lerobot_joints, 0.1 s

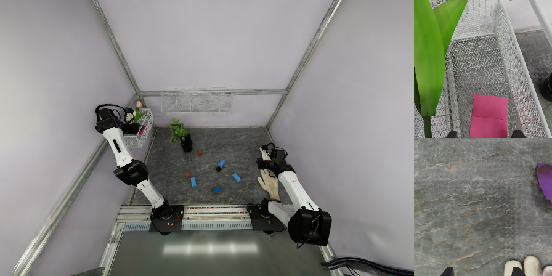R joints -7 60 41 -33 -8 -10, 287 -319 140, 62 6 -78, 9 -100 0, 47. L joints 34 115 137 -76 32 35, 434 495 338, 71 -16 -69, -20 -98 2, 43. Camera -117 55 900, 63 0 -78, -1 -100 0
{"right_j1.pos": -7.0, "right_j2.pos": 59.8, "right_j3.pos": 40.5, "right_j4.pos": -33.0, "right_j5.pos": -7.8, "right_j6.pos": -10.0, "right_grip.pos": 50, "left_j1.pos": 33.9, "left_j2.pos": 114.6, "left_j3.pos": 136.6, "left_j4.pos": -75.6, "left_j5.pos": 31.7, "left_j6.pos": 34.6, "left_grip.pos": 46}

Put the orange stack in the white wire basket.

{"right_j1.pos": -7.0, "right_j2.pos": 59.8, "right_j3.pos": 40.5, "right_j4.pos": -33.0, "right_j5.pos": -7.8, "right_j6.pos": -10.0, "right_grip.pos": 51, "left_j1.pos": 36.7, "left_j2.pos": 110.9, "left_j3.pos": 137.1, "left_j4.pos": -74.9, "left_j5.pos": 37.1, "left_j6.pos": 33.6, "left_grip.pos": 45}
